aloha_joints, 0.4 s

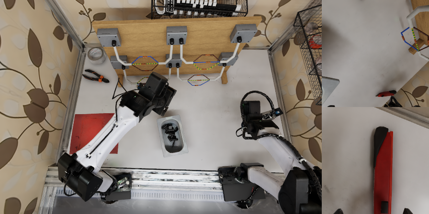R joints -2 74 32 -28 38 61, 237 -412 67, 24 -61 -75, -94 -34 -2, 55. L joints -39 96 86 -46 12 -93, 325 8 203, 30 -50 -81, 69 -47 55, 70. Camera 66 55 886, 32 -1 -95, -6 -100 -1
[-0.674, 1.683, 1.495, -0.800, 0.212, -1.626, 0.75, -0.040, 1.284, 0.566, -0.495, 0.656, 1.068, 0.59]

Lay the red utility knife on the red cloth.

[-0.674, 1.683, 1.499, -0.800, 0.212, -1.628, 0.74, -0.048, 1.295, 0.539, -0.483, 0.667, 1.051, 0.59]
